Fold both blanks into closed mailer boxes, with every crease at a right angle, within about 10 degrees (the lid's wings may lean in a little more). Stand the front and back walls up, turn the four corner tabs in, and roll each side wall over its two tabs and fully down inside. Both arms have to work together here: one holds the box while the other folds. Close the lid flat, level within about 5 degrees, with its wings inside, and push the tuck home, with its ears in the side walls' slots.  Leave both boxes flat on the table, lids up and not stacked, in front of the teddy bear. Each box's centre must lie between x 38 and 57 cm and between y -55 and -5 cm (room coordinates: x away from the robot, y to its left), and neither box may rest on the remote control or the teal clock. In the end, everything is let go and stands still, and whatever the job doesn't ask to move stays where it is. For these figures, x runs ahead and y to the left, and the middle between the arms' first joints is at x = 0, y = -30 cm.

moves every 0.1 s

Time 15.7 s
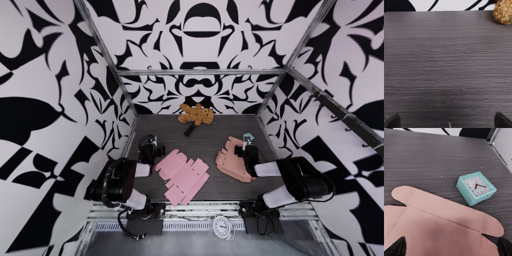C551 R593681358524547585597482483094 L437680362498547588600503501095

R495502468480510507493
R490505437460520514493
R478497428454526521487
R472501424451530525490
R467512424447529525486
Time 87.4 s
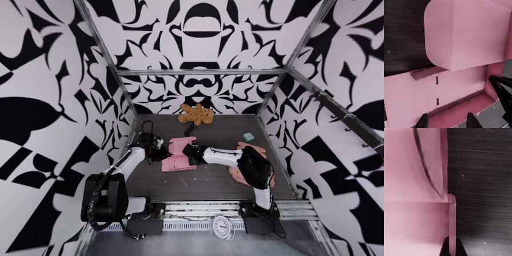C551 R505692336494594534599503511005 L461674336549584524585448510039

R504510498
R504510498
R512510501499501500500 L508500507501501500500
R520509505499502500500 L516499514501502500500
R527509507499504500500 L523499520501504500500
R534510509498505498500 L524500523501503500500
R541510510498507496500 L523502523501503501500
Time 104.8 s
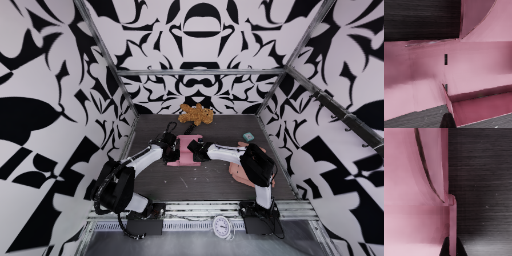C551 R513692341498594533600502502005 L474682334525595517597475501000

R498501500
R498501499
R498501499 L498500510495503501500
R498501499 L495501519489506501500
R498501500 L493501532485506500500
R498501500 L491504533483505500500
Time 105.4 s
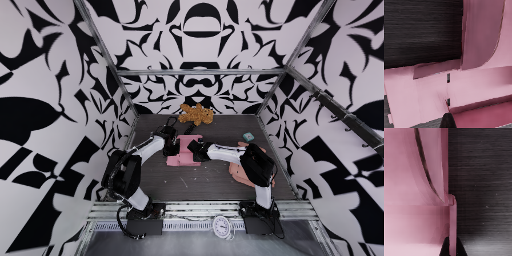C551 R513692341498594533600502502005 L472681345523597510597477500000

R498501500 L492504534483504499500
R498501499 L495503536484504498500
R498501499 L501507529490502497500
R498501499 L506511518495501497500
R498501500 L507519501496500498500
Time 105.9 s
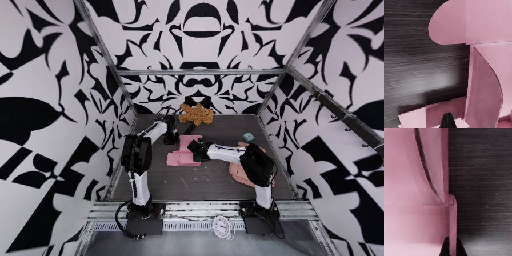C551 R513692341498594533600502502005 L471681361523597502597477500000

R498501500 L507524499497500497500
R498501499 L504527499498500497500
R498501499 L502531496497500498500
R498501500 L498529487496500498500
R498501500 L494526482496500498500
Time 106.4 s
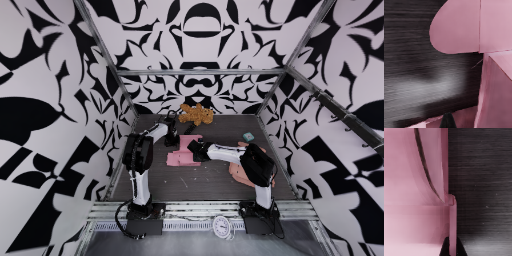C551 R513692341498594533600502502005 L471687361523597502597477499000

R498501499 L495519474496500498500
R498501499 L496510472497499498500
R498501499 L502499474499498497500
R498501500 L508493477501498497500
R498501500 L513493482501498497500
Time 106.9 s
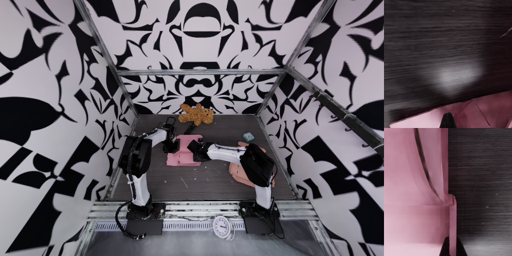C551 R513692341498594533600502502005 L469692350522597498597478500000

R498501500 L514497483500498497500
R498501499 L516500487499500496500
R498501499 L516500489499500495500
R498501499 L501476483506497489520
R498501500 L486454474513494484520
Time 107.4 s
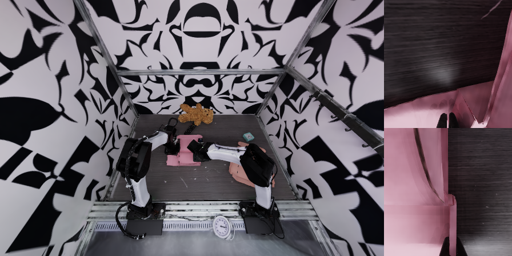C551 R513692341498594533600502502005 L472690345526597500597474499012

R498501500 L486455476511494486515
R498501499 L493468493509496490500
R498501499 L504493501502500494500
R498501499 L506509495497501496500
R498501500 L505509495497501496500
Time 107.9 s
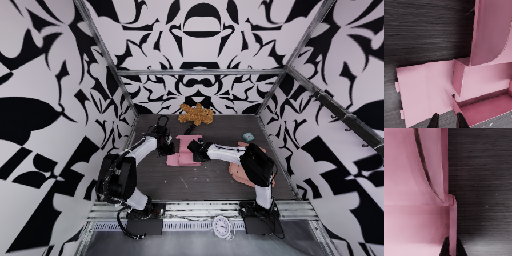C551 R513692341498594533600502502005 L468678343534593513594466501019

R498501500 L505507496497501497500
R498501499 L504507496497501498500
R498501499 L503506497
R498501499 L501503498
R498501500
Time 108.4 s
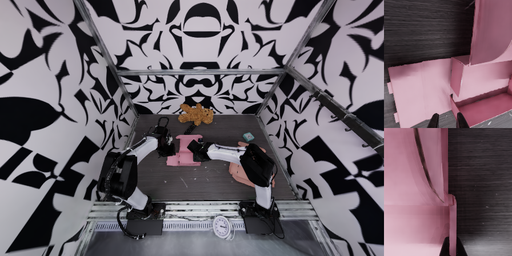C551 R513692341498594533600502502005 L469680342536593510593464501019

R498501500
R498501500
R498501499 L497491496502504484520
R498501499 L495483492503508468520
R498501499 L484478494505507461531
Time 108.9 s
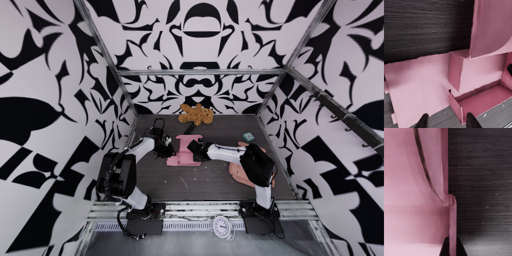C551 R513692341498594533600502502005 L466680340550586509586450501044

R498501500 L479472499509505460521
R498501500 L481494501507505466511
R498501500 L482520499502504471500
R498501499 L491530497498503481500
R498501499 L497523497498501490500
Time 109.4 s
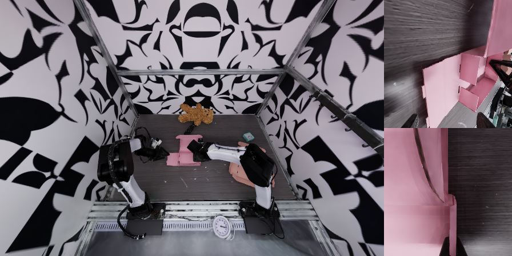C551 R513692341498594533600502502005 L456686341576565510565424502059

R498501499 L503508500502501496500
R498501500 L504504503503500497500
R498501500 L504508502501500497500
R498501499 L505511500499499497500
R498501499 L512508500498498497500
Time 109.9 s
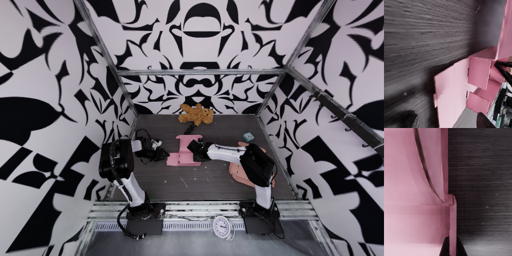C551 R513692341498594533600502502005 L456689342577563513563423500059

R498501500 L518503500498498497500
R498501500 L523503499497499499500
R498501499 L524503498497500501500
R498501499 L522503497496499502500
R498501499 L520503497496498503500
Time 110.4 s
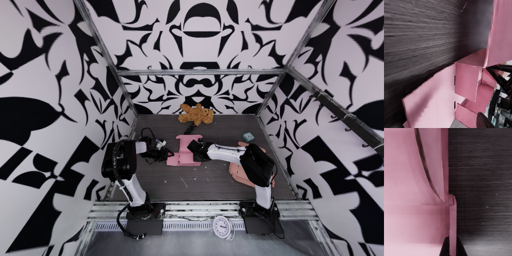C551 R513692341498594533600502502005 L465689343580559512560420499059

R498501500 L519504496496498504500
R498501500 L519505495495498505500
R498501500 L512502495495497509500
R498501499 L506498494494496513500
R498501499 L504495495496494519500
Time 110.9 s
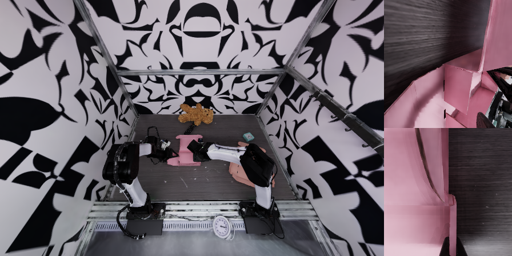C551 R513692341498594533600502502005 L472689341576564511565424502059

R498501499 L505491497497493523500
R498501500 L507488499500493525500
R498501500 L507487501500493526500
R498501499 L508488501500494525500
R498501499 L509487502501495523500
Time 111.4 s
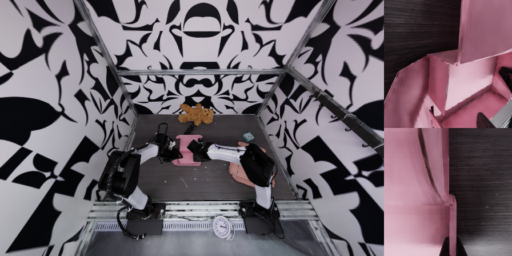C551 R513692341498594533600502502005 L477687338557581511582442502059

R498501499 L508476505502496515500
R498501500 L505466506503496509500
R498501500 L503460511506495503495
R498501500 L504457514509494499495
R498501499 L510467515511494498484
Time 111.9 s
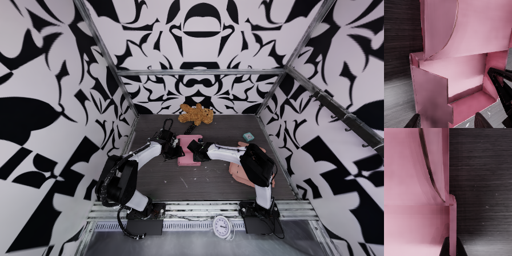C551 R513692341498594533600502502005 L481678339549586514587451501052

R498501499 L516477516512493497487
R498501499 L517491516512493500479
R498501500 L514501515513493502486
R498501500 L505511512512493506478
R498501499 L498517511512493509485
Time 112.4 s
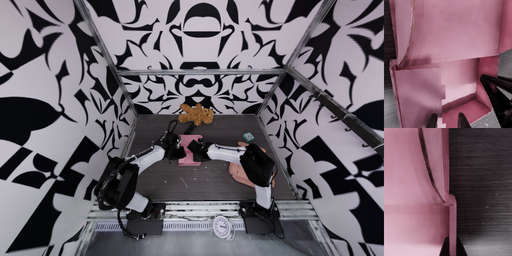C551 R513692341498594533600502502005 L487681339546586523588453500018

R498501499 L492519510510494511486
R498501499 L489520508508495513494
R498501500 L491516508505496511500
R498501500 L494512506504497509500
R498501500 L497505507503497506500
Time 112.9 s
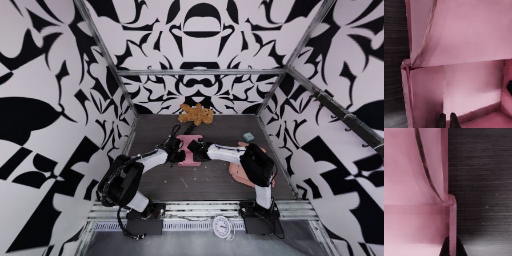C551 R513692341498594533600502502005 L485688339536589526593463499007

R498501499 L497501507503498504500
R498501499 L497499507503497503500
R498501499 L498498507503497502500
R498501500 L498497507503498502500
L498497507503498502500
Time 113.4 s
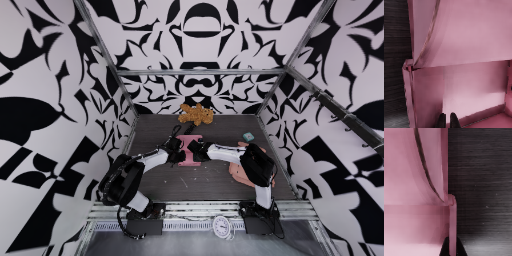C551 R513692341498594533600502502005 L485689339535590526593464499007

R498501499 L499497507503498501500
R498501499 L500497506503498501500
R498501499 L501497505
R499501500 L501498503
R498501500 L501498502
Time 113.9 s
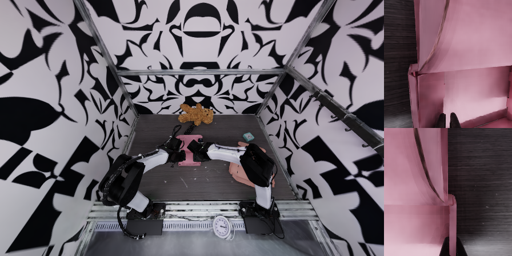C551 R513692341498594533600502502005 L484689340532590529594466500007

R498501499 L501498501
R498501499 L501498501
R498501499
R498501500
R498501500
R498501500
R498501499
R498501499
R498501499
R498501499
R498501500
R499501500 L494491496498500507500
R498501499 L487484491497499516500
R498501499500499501521 L485475493498500516521
R498501499500499501521 L483471494500501514521
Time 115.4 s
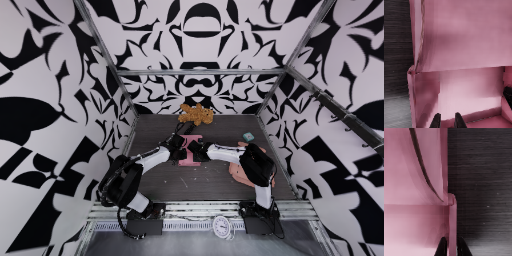C551 R513693341498595533600502502013 L485684341526592530596473500016

R501489498499499500515 L477479496501500511529
R501471500500499501500 L474490498501500510518
R495453501500498507500 L478503498501500508513
R487436505502498515500 L482510500501499507500
R479427514506499528500 L487517499501498508500
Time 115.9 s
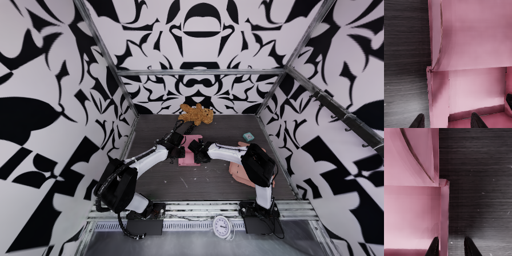C551 R514690337496597526600503503027 L480678342519592533598480498048

R474426522509500537500 L489523498500498509500
R499449504510502535483 L491529495499498510490
R523473482509503530483 L493532494498499511490
R520482481507502521490 L496531492498499510484
R498474499509501517500 L496527494498499510490
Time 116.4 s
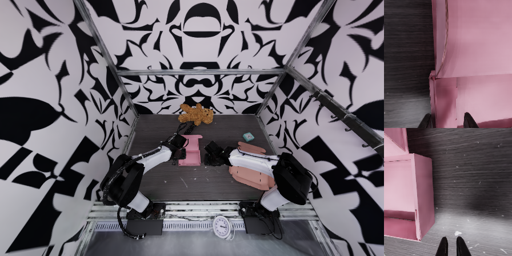C551 R524683330473592527596528499011 L480685343511593534599489498031

R478466519511501516500 L494525494498499509490
R480470519511501513500 L492524494498499508495
R485473516509501510500 L490522494498499507493
R488474514508501509500 L489522493498499507500
R490476512507501507500 L489520491498499506493
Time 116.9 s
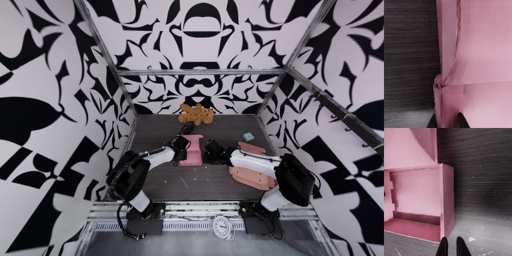C551 R520681332466589531594535501011 L480689343507594534600493498020

R493480509505501505500 L489519490497499505495
R495487507504501503500 L488516489497499505493
R498494505 L488515490496499504495
R500498502 L488514490496499504492
L489514490496499504494
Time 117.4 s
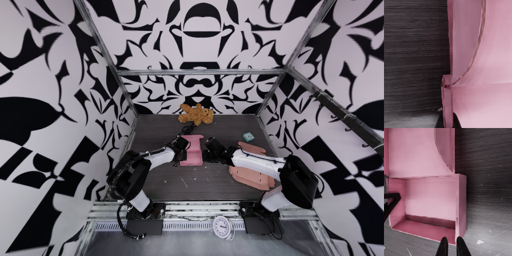C551 R518676334462585535592540502011 L480690343506594535600494498006

L490514489496500504500
L490514489496500504500
L490514489496500504500
L490513489496500504500
L491513489496500504507
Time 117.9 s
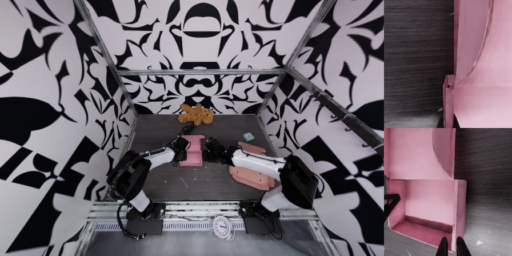C551 R518676335462585536592540502011 L480691343506593535600494498005

L490513489496500504500
L491513489496500504500
L490513489496500504500
L490513489496500504500
L490513489496500504500
L491513489496500504500
L491513489496500504500
L491513489496500504500
L490513489496500504500
R496499490502505505504 L492512491496500504500
R491498481504511511500 L494510493495501504500
R492503467504514513508 L497508497496501504500
R493508460502515514506 L500505500496501504500
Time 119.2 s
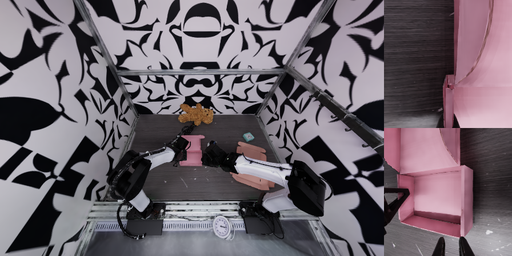C551 R516675327458581542588547497018 L480691343506594535600495498005

R490511473495527517505 L500505500496501504500
R485510487489538522500 L498505499497501503500
R480510497487545524500 L497505497497501503500
R480515498485547524500 L496506496497501503500
R475513498486543524500 L496505496498501503500
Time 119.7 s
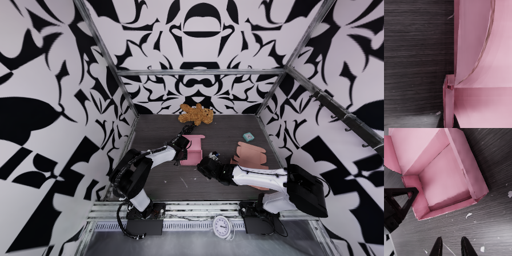C551 R509677319458576549565563458020 L480691344505594534600495498005

R469504502489541526500 L496505496498501503500
R462513506497526521500 L496505496498501503500
R459527508504512514500 L497505496498501503500
R474533515504504504500 L497505496498500502500
R486527520502502498500 L497505496
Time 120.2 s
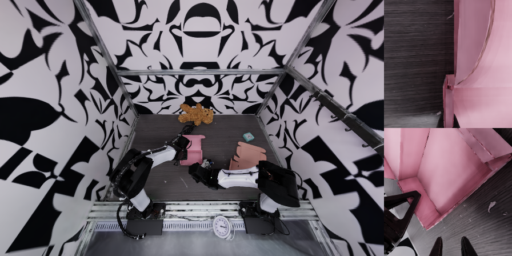C551 R496685320458572556543570443020 L480691344504594534600496497005

R492508519 L497505496
R494502514 L497505496
R500508505 L497505496
R504514500501499496500 L497505496
R504514500500499496500 L497505496
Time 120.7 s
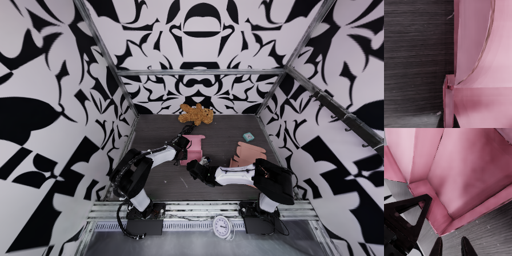C551 R494683324456569558539572443020 L480691344504594534600496497005

R504514500500499496500 L497505496
R505513500500499496500 L497505496
R504509500 L497505496
R504505500 L497505496
R504504500 L497505496
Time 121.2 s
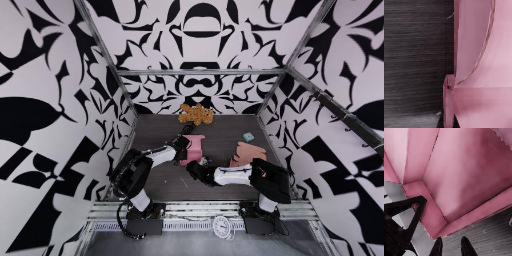C551 R494685324457570557542571444020 L480691344504594534600496497005

R504504500 L497505497
R503504500 L497505496
R502502500 L497505496
L497505496
L497505496
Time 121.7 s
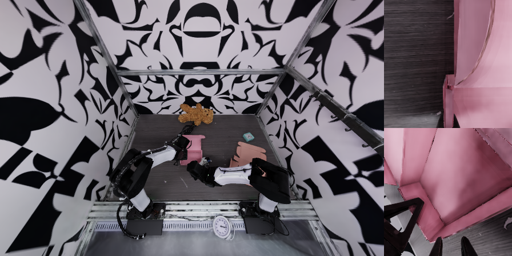C551 R495686324458571557543571444020 L480691344504594534600496497005

L497505496
L497505496
R499500505 L497505496
R499500509500499500500 L497505496
R499500514 L497505497
R497498515500500501500 L497505496
R493495510 L497505496
R492493508 L497505496
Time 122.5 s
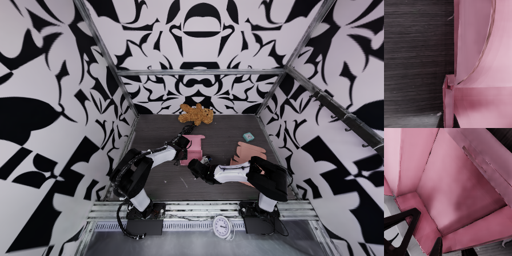C551 R497689327460572557544569443021 L480691344504594534600497497005

R492492507501499503500 L497505496
R492491507501500503500 L497505496
R492491507501500503500 L497505495
R492491507501500503500 L498505495
R493491506501500503500 L498505495
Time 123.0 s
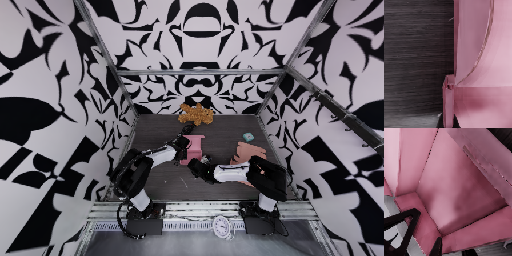C551 R496689328460572556544569443021 L480691345503594535600497498005

R493491505502500503500 L498505495
R494492504502500503500 L499505494497501500500
R495493503502500503500 L499505493497501500500
R495493503 L499505493497501500500
R495494503 L499505493496501500500
R496494503 L499505493496501500500
R496494504 L500505493497501500500
R496494505 L500504493497501500500
R496494505 L499504493497501500500
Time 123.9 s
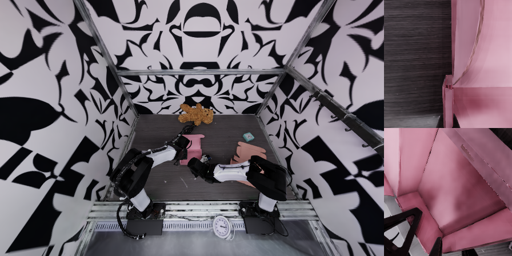C551 R496688328460572556544569443021 L480691345503594535600498498005

R496494505 L498504494497501500500
R496495505 L499504493497501500500
R496495504 L499504493497501500500
R497495504 L499504493497501500500
R497496503 L499504492496501500500
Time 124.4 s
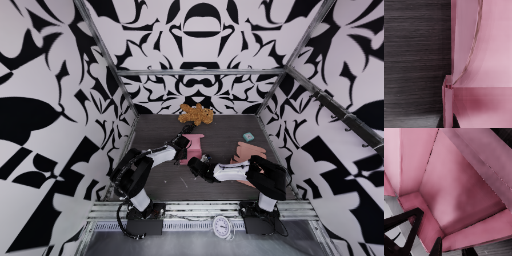C551 R496688329459572557544570443021 L480691345503593535600498498005

R497496502 L500504492496501500500
R498496502 L500504492496501500500
R498497501 L500504492496501500500
R498497501 L500504492496501500500
R499497501 L500504492496501500500
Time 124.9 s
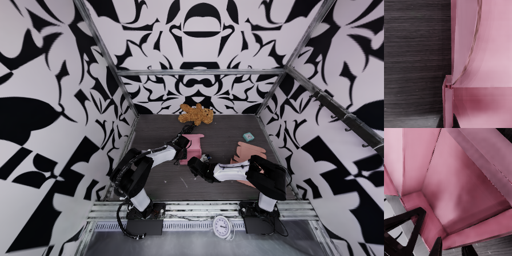C551 R495687329458571557543571444021 L479691345503593535600498499005

L500504492496501500500
R505502491497501496500 L500504491496501500519
R508502484496501494500 L500504491496501500519
R517500475493500491500 L498491483495503500516
R530503466489498487500 L498473481497504500505
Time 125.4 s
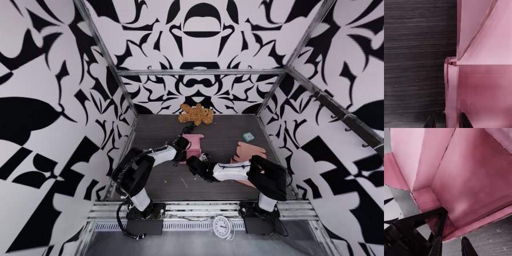C551 R493684331457568559540573445021 L478693342501596529600499498025

R537490473487499487500 L503457487499505493500
R542484481485500487500 L511443498503504485500
R538499482485499486500 L514446508505504476500
R532515480486498486500 L515452514507504470500
R529536486482501483489 L500465525505504468485
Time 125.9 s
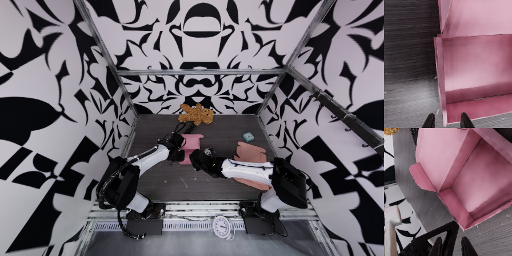C551 R498669332458569559538572442019 L479681337520596522598481494024

R527546497478506480489 L488475532503506467485
R519543516478510482483 L473486541502502471479
R514542524479511484489 L465492547502498476487
R513554507482506487500 L481489539505500483500
R513565489485502490500 L497481530509503489500
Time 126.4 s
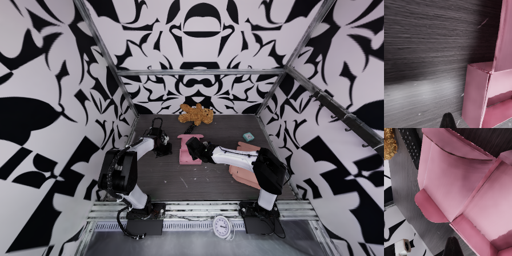C551 R496673349468575558531566432000 L464684347543589516589456505000

R517573473485498489500 L508477519511504493500
R518574468486497489500 L510478516510504495500
R519566468486497489500 L507479516510502496500
R519558469487498490500 L506480517510502497500
R519553469487498490500 L505482516509501498500
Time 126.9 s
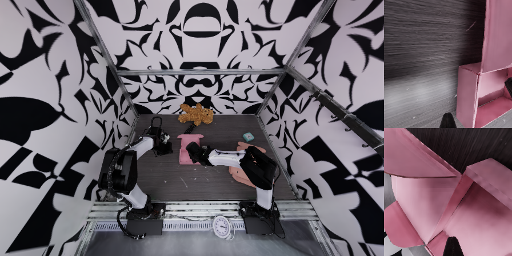C551 R497686349470576557532564431000 L466682348548586517587452501000

R521553468486498489500 L503484513508501499500
R522549467486498488500 L502488509506500499500
R522545467486498488500 L500493505504500500500
R522539468486498488500 L500497502
R521538468486497489500
